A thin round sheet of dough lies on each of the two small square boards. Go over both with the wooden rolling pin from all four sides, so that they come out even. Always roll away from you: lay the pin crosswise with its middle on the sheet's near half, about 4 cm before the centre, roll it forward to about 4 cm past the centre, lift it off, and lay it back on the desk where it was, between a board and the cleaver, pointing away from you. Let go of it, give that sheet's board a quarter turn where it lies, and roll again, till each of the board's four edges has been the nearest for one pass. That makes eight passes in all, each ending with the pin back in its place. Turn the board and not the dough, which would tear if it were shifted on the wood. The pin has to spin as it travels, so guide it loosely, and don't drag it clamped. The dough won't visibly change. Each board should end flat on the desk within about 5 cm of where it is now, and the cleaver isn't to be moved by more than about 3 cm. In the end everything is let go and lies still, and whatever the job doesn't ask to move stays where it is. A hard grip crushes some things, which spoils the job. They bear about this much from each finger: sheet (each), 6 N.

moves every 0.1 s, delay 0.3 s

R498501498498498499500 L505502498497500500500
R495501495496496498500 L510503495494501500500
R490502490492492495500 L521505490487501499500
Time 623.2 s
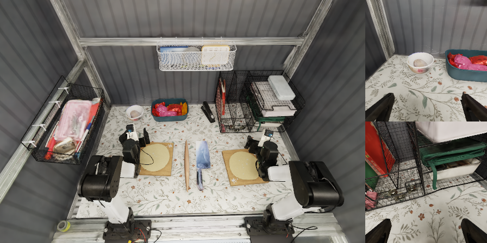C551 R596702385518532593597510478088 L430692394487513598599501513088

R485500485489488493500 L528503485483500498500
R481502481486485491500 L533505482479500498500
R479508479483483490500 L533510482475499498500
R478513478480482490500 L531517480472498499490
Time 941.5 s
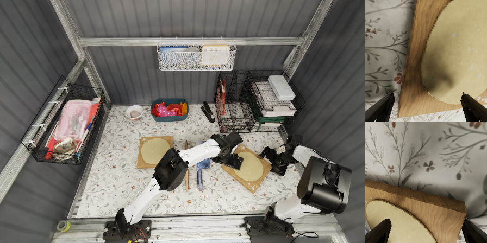C551 R603718355477593528568536437088 L556718354542591501577464447088

L500503500
L500503499
L500503499
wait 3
R499501502 L504501497500500499500
R498501505 L507502495
R498502507501501500500 L509502493501501498500
R498502508502501501500 L511502492
R497502507 L511503490501502498500
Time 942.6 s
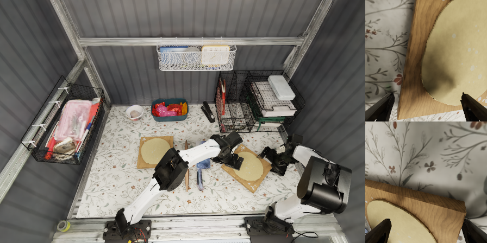C551 R603718355477593529568537437088 L557719354543590501577464447088

R496502508 L510502489500500498500
R495503510502499500500 L510502487498499498500
R494503511502498500500 L511500483497498498500
R493503512503497501500 L512498480496499498500
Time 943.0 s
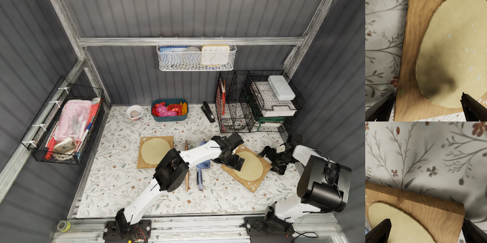C551 R603718357477593530568538437088 L558719354543590503577465446088

R492502512503497501500 L513498477495499497500
R491502512503496501500 L515498474495499497500
R490502511502496501500 L515498473494499496500
R490501510502495502500 L515497473494499496500
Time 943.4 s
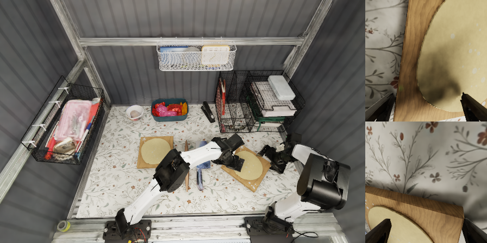C551 R603719359478592531569538438088 L558721353542591505579466449088

R489501508501495502500 L515497474494499496500
R488502506500495502500 L515497474494499496500
R488502505500495502500 L515497474494499496500
R487502504499495502500 L515497474494499496500
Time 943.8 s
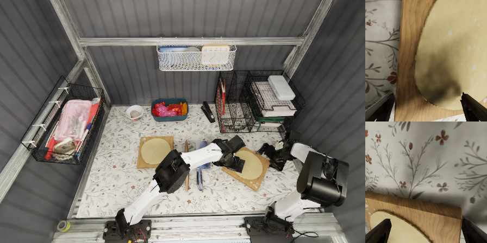C551 R604719363478592533571538440088 L558721352541591506582467453088

R487503503499496502500 L515496475494499496500
R487503502499496502500 L515496476494499496500
R486504501498496502500 L515496476495499496500
R486504500498495502500 L515496475495499495500
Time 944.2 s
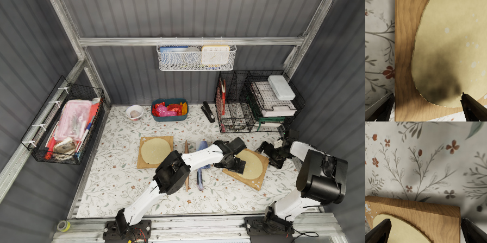C551 R603718365478591535573539443088 L558721350540591507584467457088

R486504500498495502500 L515496475495499495500
R486504500497495502500 L515495476495499495500
R486505499497496502500 L516495478495498495500
R486505499497496502500 L516495478495498495500
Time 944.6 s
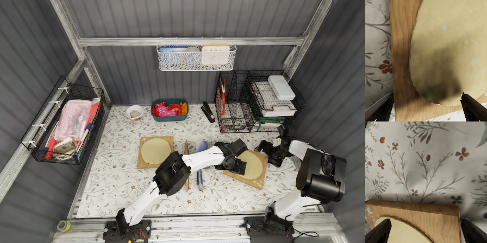C551 R602718368478591536574539446088 L559721348540591508585466460088

R485505498497496502500 L516495479496498495500
R485506498497496502500 L516495479496498495500
R485506498497496502500 L516495479497498495500
R485506498496496502500 L516495480497498495500
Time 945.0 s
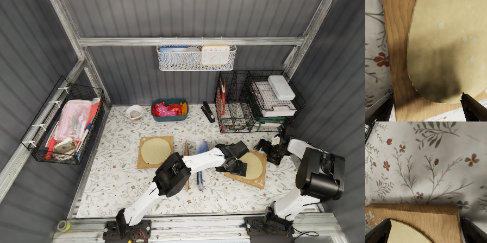C551 R602718370478590536576539449088 L559721345539592508587466465088

R484506498496496503500 L516495480497499494500
R484506498496496502500 L517494481498499494500
R484506496496496502500 L517494482498498494500
R484506496497495502500 L517494483498498494500
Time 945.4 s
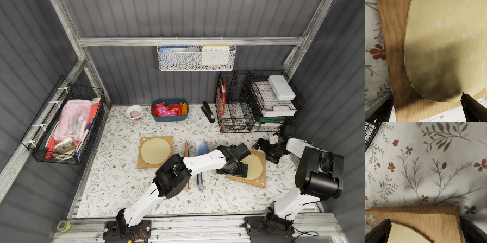C551 R600718372477590537578539451088 L560721343539592510589466468088

R484507496497495502500 L517494483499498494500
R484507496496496502500 L518494483499498494500
R483507497496496502500 L518494483499498494500
R483508497496496502500 L519493484499498493500
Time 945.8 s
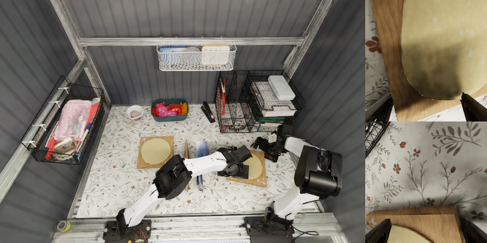C551 R599718374477590538580539454088 L561721342538592511590466472088

R482508496496496502500 L518493485500498493500
R482507495496496503500 L519493485501497493500
R482508495496496503500 L519493485501497493500
R482508495496496503500 L520493485501497493500
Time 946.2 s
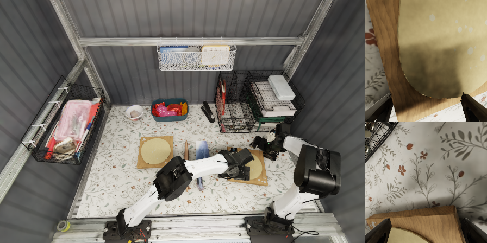C551 R598718375477590538581539457088 L561721340538591514591466475088

R481508494496495503500 L519492486500498492500
R481508494496495502500 L519492487500498492500
R481508494496495502500 L519492487499498491500
R481508494496496503500 L520492487499498491500
